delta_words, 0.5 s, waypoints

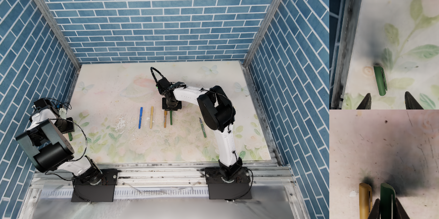R 19 870 555, -3 96 27, 100 3 2, 16. L -516 832 402, -14 97 20, 95 7 31, 42. Camera 898, -2 85 53, 100 2 0

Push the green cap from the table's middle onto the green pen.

R right 6 down 12 near 6 tipnear 2 cw 1 tipright 2 close 16 L left 4 down 2 near 1 ccw 1 tipleft 1 open 1
